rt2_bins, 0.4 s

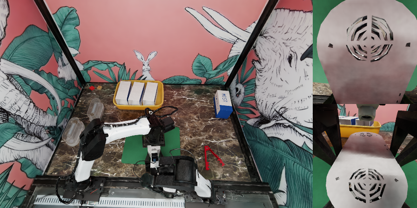R 179 -37 43, 97 17 -16, 17 -98 1, 61. L 211 -32 80, 1 1 -100, 16 -99 -1, 70. Camera -106 -73 878, 60 5 -80, 8 -100 0

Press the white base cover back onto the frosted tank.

0 128 128 128 128 128 128 202 130 126 135 123 126 128 160
